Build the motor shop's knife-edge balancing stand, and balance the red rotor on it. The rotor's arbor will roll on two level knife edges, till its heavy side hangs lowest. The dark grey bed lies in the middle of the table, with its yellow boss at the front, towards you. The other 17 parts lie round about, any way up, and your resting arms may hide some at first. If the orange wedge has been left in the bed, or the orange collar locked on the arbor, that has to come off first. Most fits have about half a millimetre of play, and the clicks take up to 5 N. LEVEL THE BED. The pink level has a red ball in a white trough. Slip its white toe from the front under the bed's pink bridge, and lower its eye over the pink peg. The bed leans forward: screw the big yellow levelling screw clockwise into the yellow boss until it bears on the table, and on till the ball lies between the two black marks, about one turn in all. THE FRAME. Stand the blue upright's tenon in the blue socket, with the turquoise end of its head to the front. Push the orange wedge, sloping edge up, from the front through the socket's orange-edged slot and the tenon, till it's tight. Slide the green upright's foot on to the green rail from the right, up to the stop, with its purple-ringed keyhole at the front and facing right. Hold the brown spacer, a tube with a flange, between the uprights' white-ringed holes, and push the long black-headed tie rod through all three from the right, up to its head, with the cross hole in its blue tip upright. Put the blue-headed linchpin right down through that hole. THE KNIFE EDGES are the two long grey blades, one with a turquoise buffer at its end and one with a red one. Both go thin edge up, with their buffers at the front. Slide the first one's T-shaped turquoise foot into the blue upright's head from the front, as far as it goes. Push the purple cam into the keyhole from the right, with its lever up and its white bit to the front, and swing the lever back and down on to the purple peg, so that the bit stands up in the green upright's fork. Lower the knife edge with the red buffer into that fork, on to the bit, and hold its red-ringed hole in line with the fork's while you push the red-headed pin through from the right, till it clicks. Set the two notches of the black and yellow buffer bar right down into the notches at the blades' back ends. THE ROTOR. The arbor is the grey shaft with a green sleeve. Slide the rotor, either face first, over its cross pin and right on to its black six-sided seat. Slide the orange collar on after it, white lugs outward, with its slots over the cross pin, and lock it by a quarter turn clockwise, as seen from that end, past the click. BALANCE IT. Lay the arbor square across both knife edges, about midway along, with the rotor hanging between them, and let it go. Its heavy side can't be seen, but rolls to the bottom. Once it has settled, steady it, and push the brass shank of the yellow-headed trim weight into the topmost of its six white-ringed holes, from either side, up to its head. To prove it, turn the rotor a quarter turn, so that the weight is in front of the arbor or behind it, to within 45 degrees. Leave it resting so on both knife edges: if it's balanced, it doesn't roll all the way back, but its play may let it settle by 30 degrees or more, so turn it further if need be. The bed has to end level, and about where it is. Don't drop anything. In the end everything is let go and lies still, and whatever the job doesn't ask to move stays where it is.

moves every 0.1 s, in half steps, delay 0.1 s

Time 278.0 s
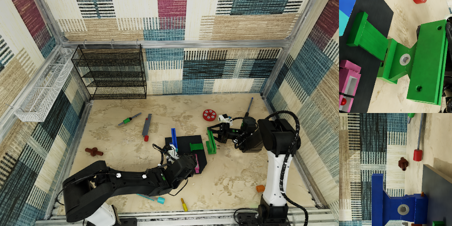C549 R547696390402504519505600503043 L524689350548549573547415525023

hold
hold
hold
hold
R502502501500500500526
R502502501500500500526
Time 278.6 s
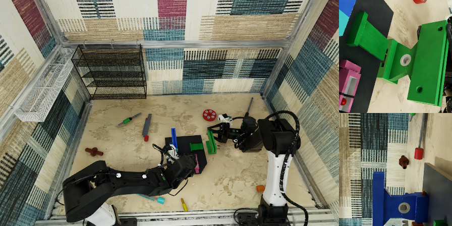C549 R547696390402504518504600504046 L524689350548549573547415525023

R502502501500500500519
R500504500
R498506499
R498504499
R500504500
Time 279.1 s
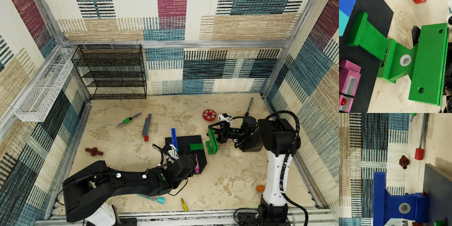C549 R547696390402503518504600505068 L524689350548549573547415525023

hold
R506502499
R512502497
R526502494
R539504491
R546506491497500498500
R547506490495502496500
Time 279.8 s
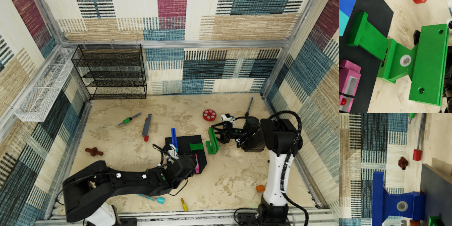C549 R552697390402504519505600504068 L524689350548549573547415525023

R539500511494510488500
R531490535498518482500
R524486562500526466500
R522494575498534454500
R527502569495536442500
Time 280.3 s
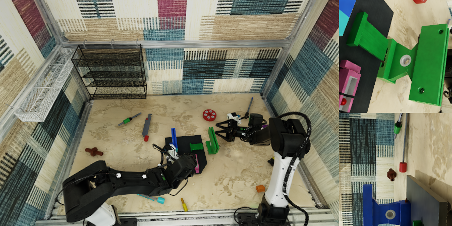C549 R559698397405513528514599501068 L524689350548549573547415525023

R530506554492532435500
R534502535490526431500
R534498517490520429500
R527488500487514429500
R524480488485512428500
